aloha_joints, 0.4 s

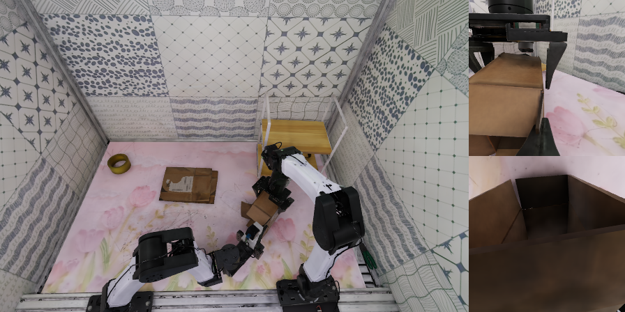R joints 14 97 78 -74 -8 60, 276 -209 123, -10 11 -99, -72 -69 -1, 92. L joints -78 127 49 80 -30 3, 186 -177 114, 67 -74 1, -74 -67 -1, 2. Camera -133 -28 888, 64 -7 -76, -7 -100 2
[-1.364, 2.216, 0.859, 1.391, -0.523, 0.049, 0.02, 0.250, 1.685, 1.353, -1.292, -0.132, 1.048, 1.00]

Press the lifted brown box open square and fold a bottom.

[-1.365, 2.214, 0.857, 1.378, -0.522, 0.044, 0.20, 0.236, 1.718, 1.368, -1.339, -0.195, 1.009, 1.00]
